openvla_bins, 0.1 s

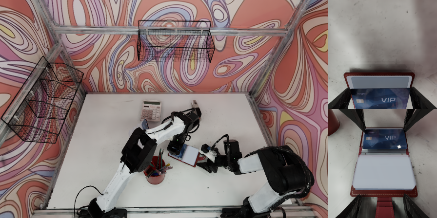R 190 261 924, -74 12 66, 41 -70 59, 60. L 63 201 948, -10 60 79, 40 -70 59, 85. Camera 891, 1 -63 -77

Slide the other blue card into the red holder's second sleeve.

128 128 128 128 128 128 163 128 128 128 128 128 128 220
